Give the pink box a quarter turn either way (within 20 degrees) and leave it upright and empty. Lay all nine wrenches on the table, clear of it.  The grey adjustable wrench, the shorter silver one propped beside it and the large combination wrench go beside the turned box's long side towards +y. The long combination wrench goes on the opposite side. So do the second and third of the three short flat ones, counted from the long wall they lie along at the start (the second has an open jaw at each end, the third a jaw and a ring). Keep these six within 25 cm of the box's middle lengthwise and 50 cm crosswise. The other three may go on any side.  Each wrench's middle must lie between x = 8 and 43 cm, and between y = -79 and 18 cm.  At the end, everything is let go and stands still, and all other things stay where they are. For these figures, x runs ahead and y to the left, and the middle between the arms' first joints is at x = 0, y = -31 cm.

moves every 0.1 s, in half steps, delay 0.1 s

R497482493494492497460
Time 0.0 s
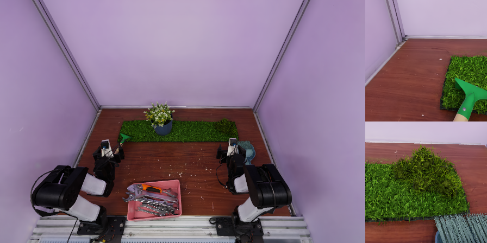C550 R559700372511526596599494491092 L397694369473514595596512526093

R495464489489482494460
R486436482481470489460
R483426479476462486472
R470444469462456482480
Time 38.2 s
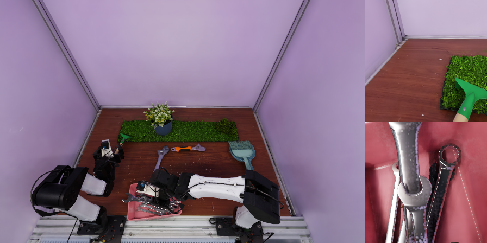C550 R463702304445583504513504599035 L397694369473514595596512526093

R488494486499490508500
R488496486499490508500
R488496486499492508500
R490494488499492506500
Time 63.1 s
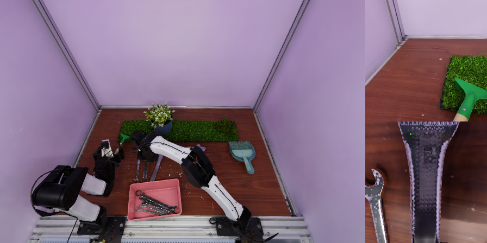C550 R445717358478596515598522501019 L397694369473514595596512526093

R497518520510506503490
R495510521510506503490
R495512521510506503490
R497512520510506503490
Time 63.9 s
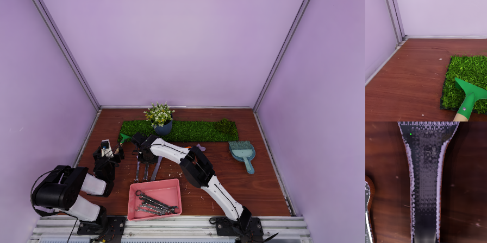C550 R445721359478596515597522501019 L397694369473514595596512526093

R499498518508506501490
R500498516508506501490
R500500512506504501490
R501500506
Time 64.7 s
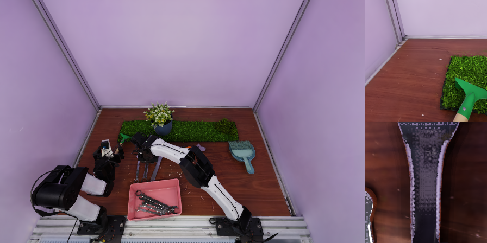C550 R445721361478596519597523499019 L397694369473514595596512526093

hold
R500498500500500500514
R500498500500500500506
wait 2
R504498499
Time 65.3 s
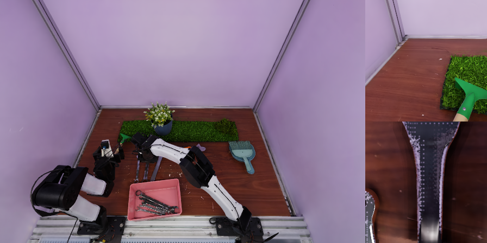C550 R445721361477595520597523500024 L397694369473514595596512526093

R504498499
R504498499
R505468493498496500500
R508440487498492498500
R513420465501476496500
R516406448505460497500
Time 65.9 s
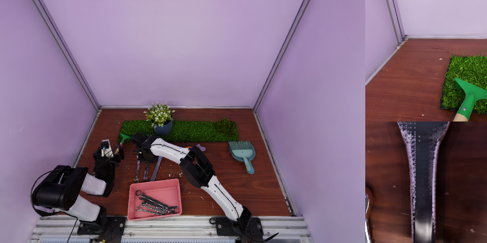C550 R446718360480596518598521501024 L397694369473514595596512526093

R520408428505448497500
R524420417505442495500
R519438408503438492500
R520452404501438490500
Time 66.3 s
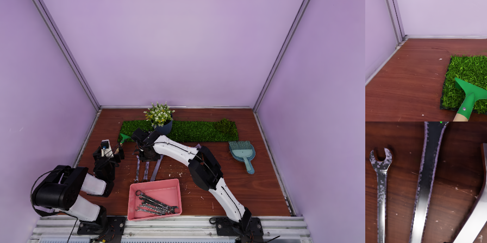C550 R450704352477596518596518523024 L397694369473514595596512526093

R521454406502438488500
R523452408501438490500
R525452407501436490500
R528454403501436490500
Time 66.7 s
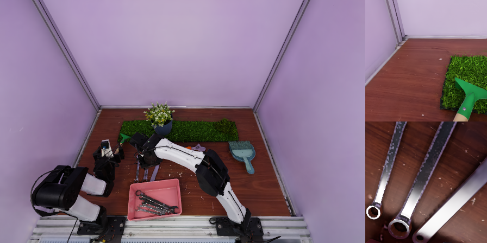C550 R454698341478597514587512548024 L397694369473514595596512526093

R531462397501438490500
R531468395501438490500
R524480419499454492500
R523486421499456494500
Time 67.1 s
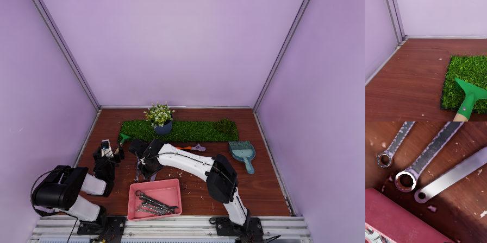C550 R458692328480597511571507570024 L397694369473514595596512526093

R526492417499454494500
R527494423497460493500
R522488414499456496500
R525490411499456496500
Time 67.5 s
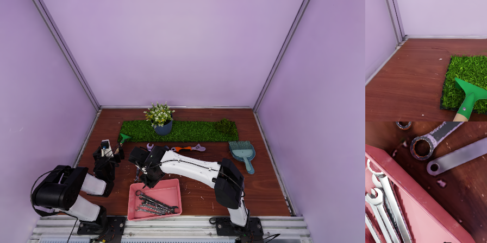C550 R462692319482598509559504581024 L397694369473514595596512526093

R526496417499460496500
R524510417499460494500
R521524420501460494500
R519532424499462496500
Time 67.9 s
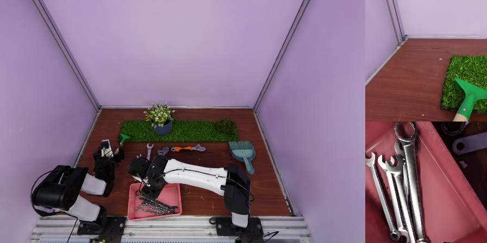C550 R466693307484599506543502590024 L397694369473514595596512526093

R506538446498470500500
R494536471499482504500
R486534484499488506500
R486530486499490506500
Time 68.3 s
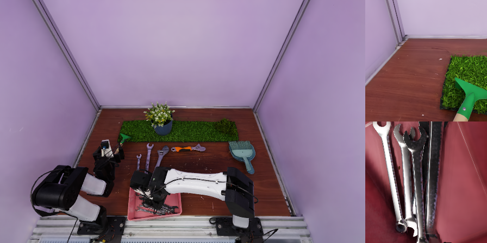C550 R468700301486599504534501594024 L397694369473514595596512526093

R486526486499490504500
R488526484497490504500
R490526484498492502500
R494530483498492500500
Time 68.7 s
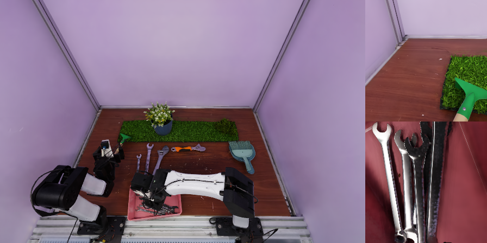C550 R467702301484599505533501594024 L397694369473514595596512526093

R494530483496492497500
R494532483496492497500
R496528485496492497500
R498528484497492495500
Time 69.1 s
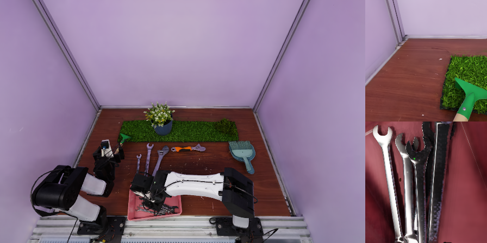C550 R466704301482598505532501595024 L397694369473514595596512526093

R500524484497492495500
R500522484497494495500
R502522484497494495500
R502522484497494495500
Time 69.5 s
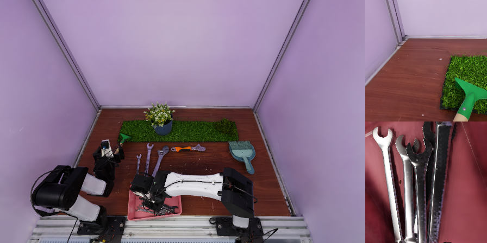C550 R466704301482598505532501595024 L397694369473514595596512526093

R502518486497494495500
R501512492496496497500
R499504496
hold
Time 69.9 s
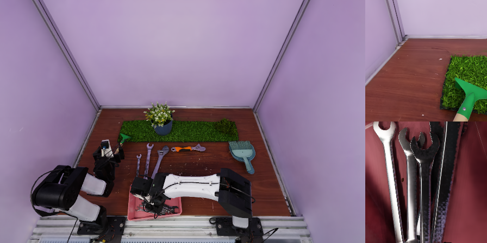C550 R466707300484599504530501595024 L397694369473514595596512526093

hold
R498518498497500493500
R498534498497500490500
R496532499497500490500
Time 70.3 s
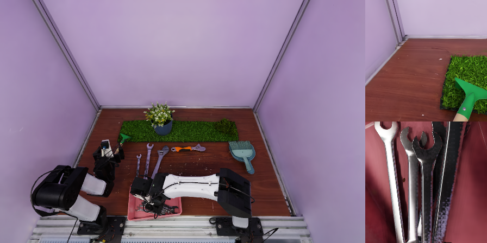C550 R466710299487599503530501595024 L397694369473514595596512526093

R492526499499500492500
R488516500499500496500
R486512502
R486506502500500500500
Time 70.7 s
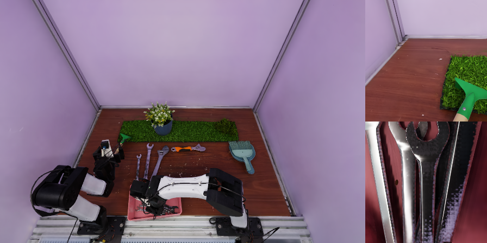C550 R467716299494600502529500596024 L397694369473514595596512526093

R485504504500500500500
R485504504
R486502502500500500500
R488502502500500498500
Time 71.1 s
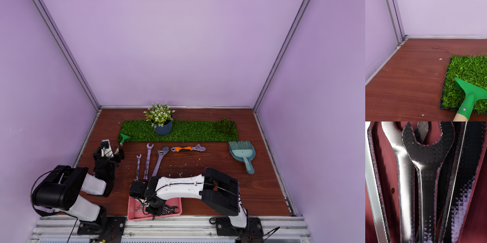C550 R467718299495600501529500596024 L397694369473514595596512526093

R486502502
R488502502
R494502501
R494502501
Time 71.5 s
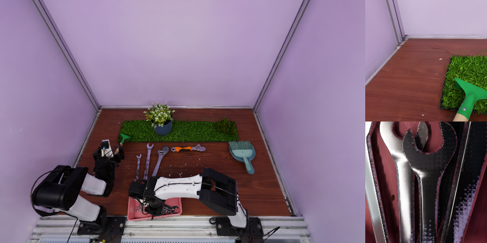C550 R466719299495600501529500596024 L397694369473514595596512526093

R494502501
R494502501
R494502501
R494502501
R494502501
R496502501
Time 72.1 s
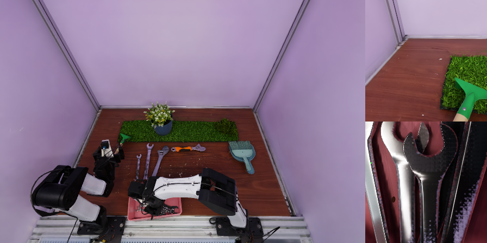C550 R466719299496600501529500596024 L397694369473514595596512526093

R496502501
hold
hold
R498502502500502500476
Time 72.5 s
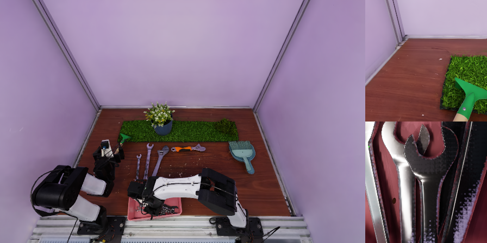C550 R465719299496600501529500596024 L397694369473514595596512526093

R498502502500502500476
R502502500500500498490
R502502500500500500490
R502502500500500500490
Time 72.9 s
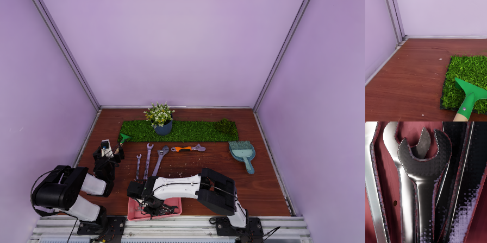C550 R465719299496600501529500596011 L397694369473514595596512526093

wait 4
R502476500
R500450498
R500408498
R498368498
R526350504500510502490
R559346508500518500490
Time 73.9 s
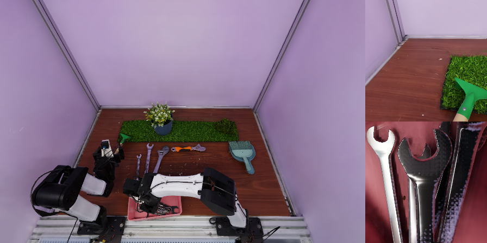C550 R461707300493600502529500596011 L397694369473514595596512526093

R597380514499530496490
R610410522498538498490
R607440527500540498490
R612466524499542496490
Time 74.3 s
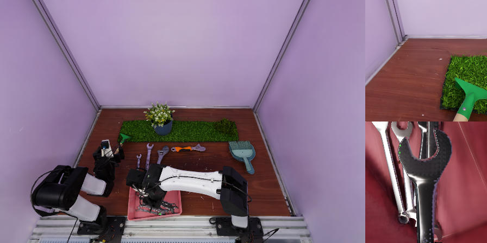C550 R473695302494600502542501591011 L397694369473514595596512526093

R606474523500542498490
R596474522502540502490
R593470525503542505490
R593470527503542505490
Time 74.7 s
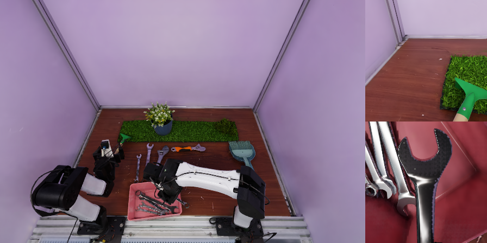C550 R487695305498600501558500581011 L397694369473514595596512526093

R589474529503540505490
R591480527503540505490
R593484525506538503490
R597486526506540503490
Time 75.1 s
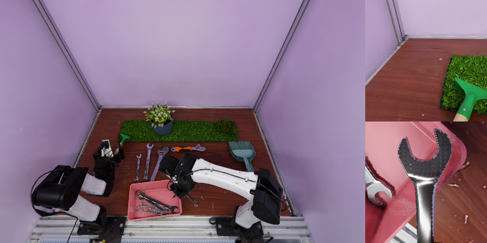C550 R500695310498600502573501568011 L397694369473514595596512526093

R570484518506528503490
R570488518506526503490
R576496519504524501490
R594504521504528501490
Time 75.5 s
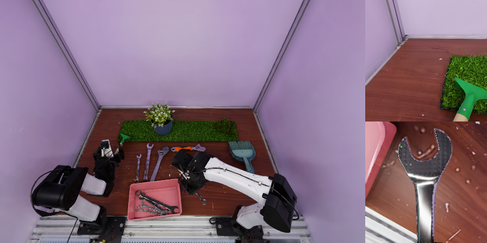C550 R510697314498600502583500556011 L397694369473514595596512526093

R574498517506522503490
R570500516506516503490
R572504518506514503490
R588512523504518501490
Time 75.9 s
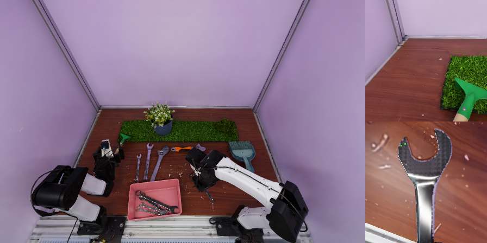C550 R522700317498600503590500544011 L397694369473514595596512526093

R569506514506512501490
R565506513506510503490
R570508516506510503490
R584514520506516503490
